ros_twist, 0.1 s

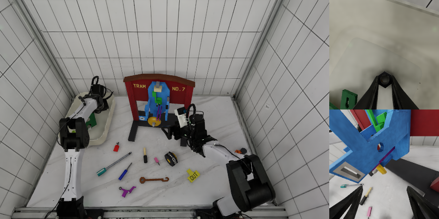R 382 -94 157, 61 69 -39, 59 -73 -35, 92. L 615 357 22, 47 29 -83, 43 -90 -6, 25. Camera -120 -62 880, 64 0 -76, 0 -100 0

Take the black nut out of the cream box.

right_twist: {linear: {x: 0.000, y: 0.000, z: 0.000}, angular: {x: 0.00, y: 0.00, z: 0.00}}
right_gripper: {position: 0.092}
left_twist: {linear: {x: -0.046, y: -0.012, z: 0.108}, angular: {x: 0.00, y: 0.00, z: 0.00}}
left_gripper: {position: 0.000}
